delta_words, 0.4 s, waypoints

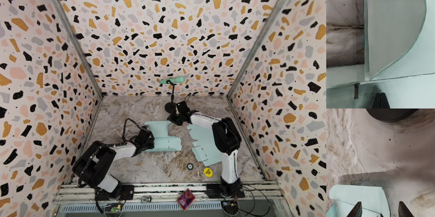R 74 804 576, -48 78 40, 81 57 -15, 43. L -68 851 414, 30 81 50, 93 -36 2, 0. Camera 868, 2 76 65, 100 -2 0

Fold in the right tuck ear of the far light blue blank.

R left 8 down 11 near 4 ccw 1 tipleft 1 open 1 L left 3 down 10 near 10 tipnear 3 tipleft 1
